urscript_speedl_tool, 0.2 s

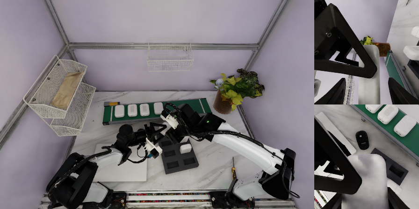R 74 655 373, -43 82 37, 65 0 76, 60. L 40 660 380, 96 0 29, 0 100 -1, 63. Camera 887, 1 77 64, 100 -1 0

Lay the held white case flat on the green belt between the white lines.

speedl(in_tool([0.030, 0.044, 0.031, -0.08, 0.03, 0.15]), a=5) # right
rq_move(132) # right
speedl(in_tool([-0.019, 0.000, -0.057, -0.02, 0.16, -0.02]), a=5) # left
rq_move(77) # left
